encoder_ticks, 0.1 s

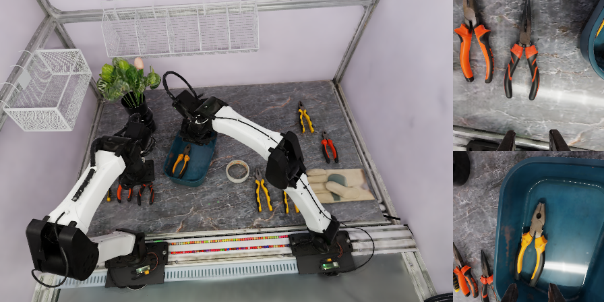R joints 50 132 131 -63 -1 60, 353 116 143, 27 34 -90, -13 -92 -38, 24. L joints -15 69 60 -74 -7 -22, 201 272 140, 13 10 -99, 14 -99 -8, 25. Camera -178 8 898, 53 -2 -85, -6 -100 -1
2615,3552,3535,1329,2041,2726,24,1875,2832,2726,1204,1964,1794,25

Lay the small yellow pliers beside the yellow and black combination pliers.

2638,3616,3659,1283,2088,2781,24,1875,2832,2726,1204,1964,1794,24
